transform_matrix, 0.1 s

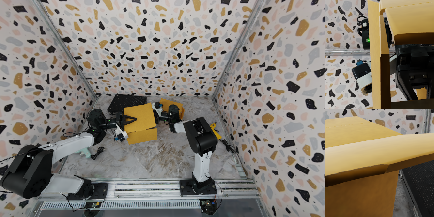R 397 -14 185, 23 97 -3, 97 -23 -7, 0. L 307 49 253, 19 -98 -1, -2 1 -100, 2. Camera -62 -91 791, 64 -3 -77, -3 -100 2
right matrix: 0.075 0.971 0.226 0.397 0.018 -0.227 0.974 -0.014 0.997 -0.069 -0.034 0.185; gripper: 0.000
left matrix: -0.981 -0.021 0.192 0.307 -0.192 0.010 -0.981 0.049 0.018 -1.000 -0.013 0.253; gripper: 0.002

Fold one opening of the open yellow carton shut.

right matrix: 0.033 0.970 0.240 0.391 0.008 -0.240 0.971 -0.005 0.999 -0.031 -0.016 0.188
left matrix: -0.982 -0.013 0.190 0.307 -0.191 0.008 -0.982 0.048 0.011 -1.000 -0.011 0.254; gripper: 0.000
